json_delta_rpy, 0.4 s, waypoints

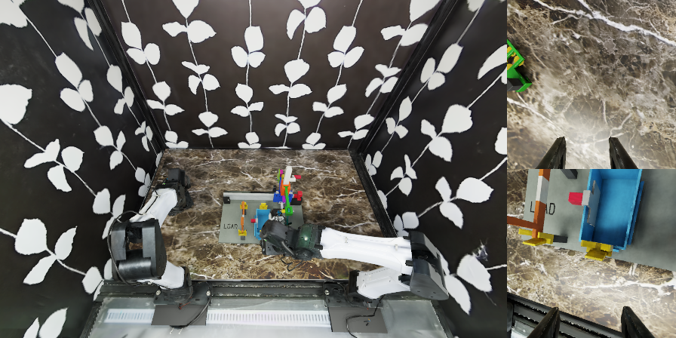R 142 -3 130, 33 34 -88, 16 -94 -30, 51. L 304 370 90, 27 22 -94, 54 -84 -5, 36. Camera -124 59 883, 63 0 -77, 1 -100 1

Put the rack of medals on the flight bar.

{"right": {"position": {"x": 0.0, "y": 0.1, "z": 0.0}, "rotation": {"roll": 0.0, "pitch": 0.1, "yaw": 0.0}, "grip": 0.56}, "left": {"position": {"x": -8.5, "y": 54.6, "z": 11.5}, "rotation": {"roll": 7.1, "pitch": -13.8, "yaw": 25.8}, "grip": 0.40}}
